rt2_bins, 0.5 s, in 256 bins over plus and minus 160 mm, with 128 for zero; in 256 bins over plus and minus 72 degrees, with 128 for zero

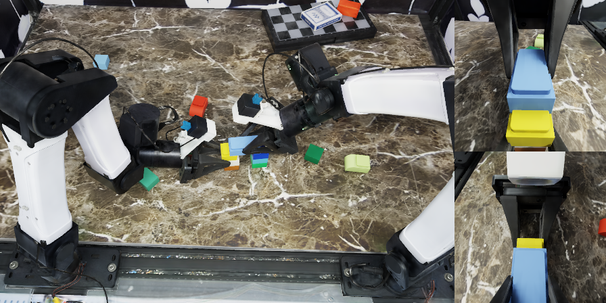R 235 -31 81, -10 76 -64, 99 13 1, 31. L 229 20 37, 14 -95 -27, -99 -14 0, 31. Camera -152 -1 689, 52 2 -86, 3 -100 0

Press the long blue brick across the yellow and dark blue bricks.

0 134 137 141 136 124 130 178 128 128 128 128 128 128 113
